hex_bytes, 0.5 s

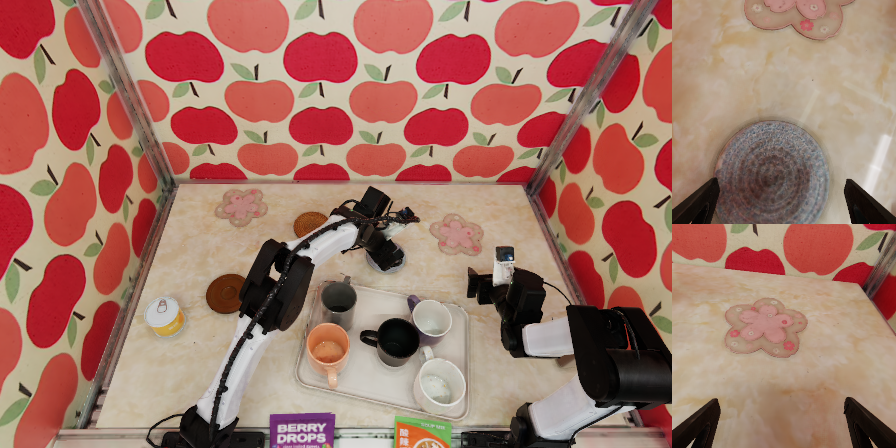R 396 807 511, 3 39 92, 99 -11 2, 92. L 159 834 587, 53 81 25, 47 -5 -88, 89. Camera 879, 2 78 63, 100 -2 0

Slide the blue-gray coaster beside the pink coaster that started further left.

80080080080080080000080580F8067FD8167F507E
